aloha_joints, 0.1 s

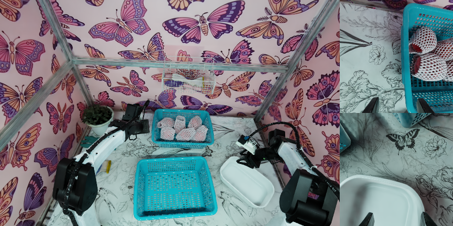R joints -19 105 79 -60 -35 -74, 366 -329 125, 26 53 -81, 84 -54 -8, 51. L joints -15 107 89 -31 1 -20, 486 171 184, 63 -19 -75, 0 -97 25, 43. Camera -43 31 870, 68 1 -73, 4 -100 3
[-0.263, 1.859, 1.548, -0.549, 0.016, -0.357, 0.46, -0.329, 1.829, 1.385, -1.040, -0.618, -1.285, 0.55]

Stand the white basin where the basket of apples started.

[-0.263, 1.859, 1.548, -0.549, 0.016, -0.357, 0.46, -0.464, 1.848, 1.395, -1.108, -0.621, -1.334, 0.55]
